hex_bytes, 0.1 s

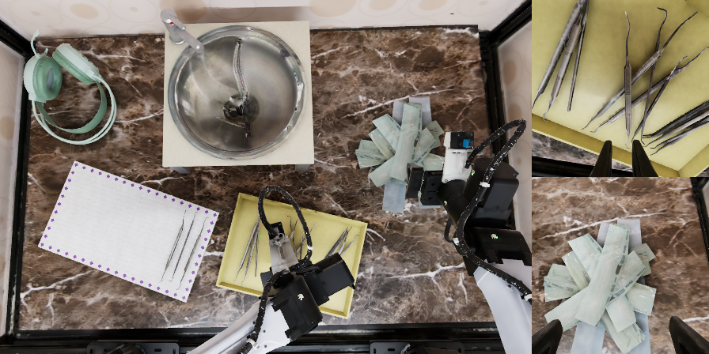R 333 771 122, -1 78 63, 100 -1 2, 94. L 32 816 -97, -2 100 9, 97 0 25, 16. Camera 885, -2 99 13, 100 2 0

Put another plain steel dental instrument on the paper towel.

8008008008008008000007EA81C7FB8057FF7F0D54
